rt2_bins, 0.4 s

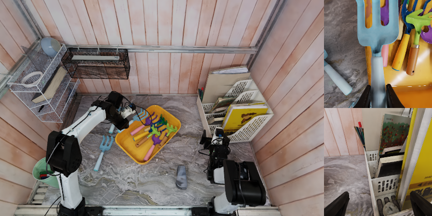R 368 -344 126, 98 -15 -15, -15 -99 1, 89. L 422 138 114, 20 -25 -95, -71 -71 3, 22. Camera -82 -72 933, 61 1 -79, 1 -100 0

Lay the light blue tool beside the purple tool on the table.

0 128 128 128 128 128 128 0 128 128 127 128 128 128 255
